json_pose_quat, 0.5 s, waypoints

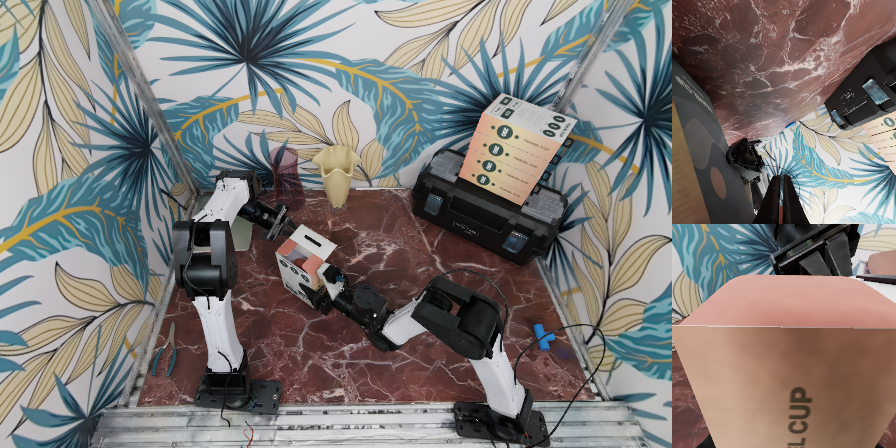R 271 165 113, 52 86 -2, 86 -52 -1, 56. L 373 205 162, -2 -80 -60, 81 -37 46, 2. Camera -135 55 883, 61 6 -79, 10 -100 0
{"right": {"position": [0.271, 0.165, 0.113], "rotation": [0.345, -0.624, -0.350, -0.607], "gripper": 0.056}, "left": {"position": [0.373, 0.205, 0.162], "rotation": [0.392, 0.800, 0.402, -0.209], "gripper": 0.002}}

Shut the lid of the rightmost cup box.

{"right": {"position": [0.270, 0.166, 0.114], "rotation": [0.348, -0.621, -0.353, -0.607], "gripper": 0.055}, "left": {"position": [0.353, 0.211, 0.216], "rotation": [0.351, 0.826, 0.417, -0.146]}}
